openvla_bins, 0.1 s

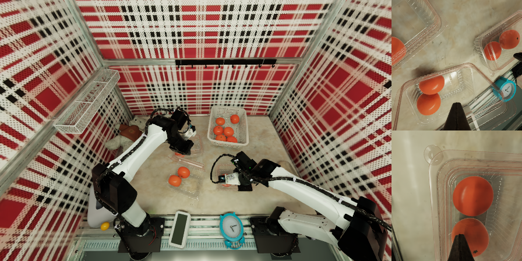R 208 267 684, -14 51 85, -1 -86 52, 0. L -36 113 665, 40 58 71, 80 15 -58, 0. Camera 796, 0 -64 -77

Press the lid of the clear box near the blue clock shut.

128 128 128 128 128 128 0 128 127 128 128 128 128 0
